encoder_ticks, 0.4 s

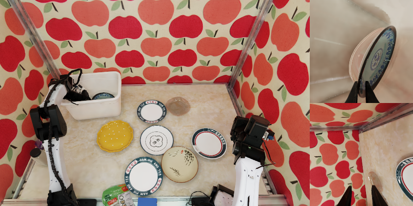R joints -28 48 39 -19 -12 84, 288 -413 220, 86 -22 -46, -45 11 -89, 32. L joints 12 143 130 -66 34 -15, 532 318 62, 26 -52 -81, 32 -75 58, 13. Camera -140 -54 858, 64 0 -76, -1 -100 -1
1734,2592,2492,1829,1910,3002,32,2182,3675,3522,1301,2440,1875,13

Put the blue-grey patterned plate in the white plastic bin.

1734,2592,2492,1829,1910,3002,33,2178,3690,3520,1315,2407,1874,26
